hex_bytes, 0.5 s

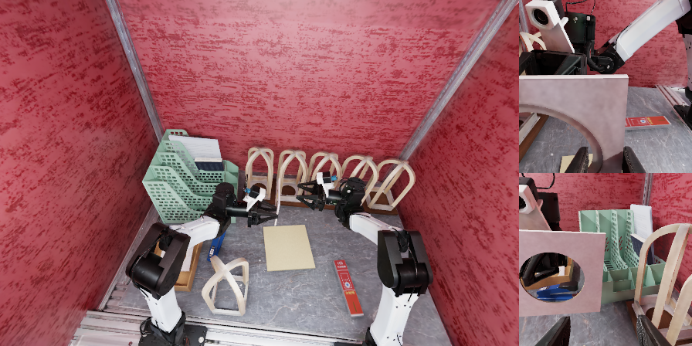R 177 637 516, -98 0 21, 21 0 98, 50. L 72 640 424, 100 2 -7, -7 -6 -100, 25. Camera 872, 2 72 69, 100 -3 0

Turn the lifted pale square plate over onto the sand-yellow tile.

83F7CD8B88D581D7F66E17FE7FE8018027F47F9FFF
